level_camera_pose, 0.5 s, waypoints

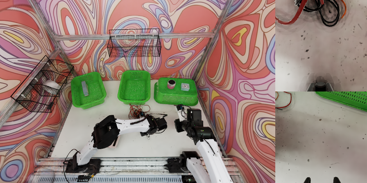R 231 705 342, -15 77 62, 97 -1 25, 27. L 25 833 350, -16 90 40, 94 2 33, 12. Camera 853, -3 76 65, 100 3 0
R558676335485577562597499525027 L506708338484590540594502533012

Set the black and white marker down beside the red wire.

R558676335485577562597499525026 L506708338485590540594502533032
